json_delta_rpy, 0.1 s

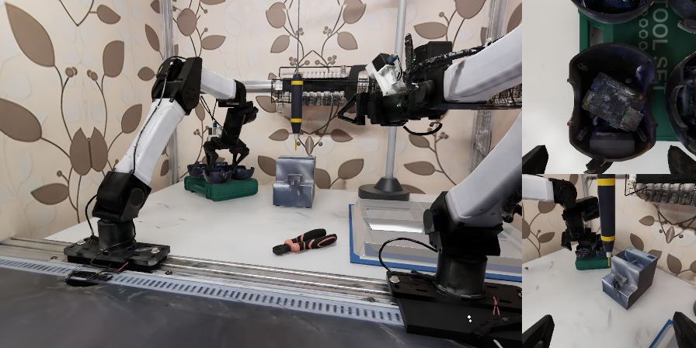R 274 -155 289, 69 71 -14, 72 -69 -2, 97. L 484 260 124, 24 34 -91, 79 -61 -2, 92. Camera -508 -114 287, 96 23 -18, 24 -97 0

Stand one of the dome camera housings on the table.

{"left": {"position": {"x": -1.0, "y": 0.6, "z": -1.0}, "rotation": {"roll": 0.2, "pitch": 0.2, "yaw": 0.1}, "grip": 0.94}}
